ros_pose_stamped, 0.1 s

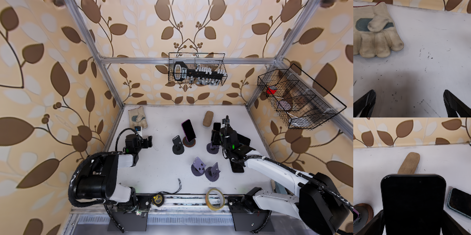R 357 -192 158, 86 -3 -50, -4 -100 -2, 71. L 368 291 61, 84 -10 -54, -4 -99 12, 93. Camera -61 63 802, 64 1 -77, 1 -100 0
right_pose: {position: {x: 0.3572, y: -0.1918, z: 0.1576}, orientation: {x: 0.866, y: -0.023, z: 0.499, w: 0.003}}
right_gripper: {position: 0.0707}
left_pose: {position: {x: 0.3682, y: 0.2909, z: 0.0614}, orientation: {x: 0.878, y: 0.008, z: 0.475, w: 0.062}}
left_gripper: {position: 0.0932}

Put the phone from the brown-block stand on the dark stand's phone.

right_pose: {position: {x: 0.3082, y: -0.2322, z: 0.1642}, orientation: {x: 0.918, y: 0.018, z: 0.396, w: 0.017}}
right_gripper: {position: 0.0302}
left_pose: {position: {x: 0.3683, y: 0.2910, z: 0.0616}, orientation: {x: 0.878, y: 0.008, z: 0.475, w: 0.062}}
